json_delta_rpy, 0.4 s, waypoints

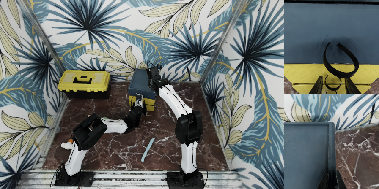R 527 -162 236, 73 -15 -66, -20 -98 0, 11. L 445 -59 129, 95 -21 -22, -21 -98 3, 37. Camera -102 -60 920, 61 0 -79, 0 -100 1

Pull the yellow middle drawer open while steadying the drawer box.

{"right": {"grip": 0.00}, "left": {"position": {"x": 2.2, "y": -0.7, "z": -13.3}, "rotation": {"roll": 1.6, "pitch": 0.8, "yaw": -0.2}, "grip": 0.26}}
